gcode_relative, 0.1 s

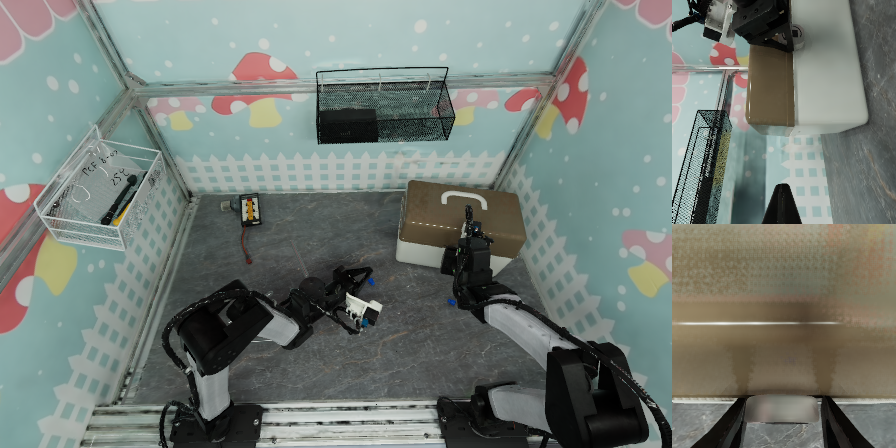R 377 -306 146, 83 -20 -52, -23 -97 0, 47. L 314 -53 156, 60 -80 -3, -2 2 -100, 0. Camera -108 29 884, 62 0 -78, -1 -100 -1

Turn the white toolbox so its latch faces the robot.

T1 G91 G1 X-3.7 Y-3.0 Z0.2 A0.2 B0.0 C1.5 S2.3
